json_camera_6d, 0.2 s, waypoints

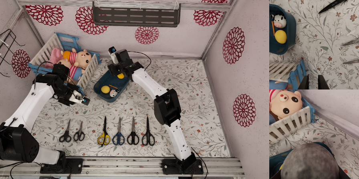R -119 -141 967, -48 -20 85, 80 -49 34, 66. L -296 52 847, 21 35 91, -40 88 -25, 14. Camera 918, 2 -53 -85
{"right": {"position": [-0.119, -0.141, 0.967], "rotation": [-0.355, -0.847, -0.395, 0.800, -0.494, 0.341], "gripper": 0.066}, "left": {"position": [-0.296, 0.052, 0.847], "rotation": [0.894, 0.309, -0.324, -0.396, 0.885, -0.247], "gripper": 0.014}}

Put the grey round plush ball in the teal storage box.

{"right": {"position": [-0.123, -0.131, 0.990], "rotation": [-0.370, -0.860, -0.351, 0.810, -0.484, 0.331], "gripper": 0.063}, "left": {"position": [-0.296, 0.052, 0.847], "rotation": [0.897, 0.308, -0.317, -0.394, 0.883, -0.256], "gripper": 0.014}}
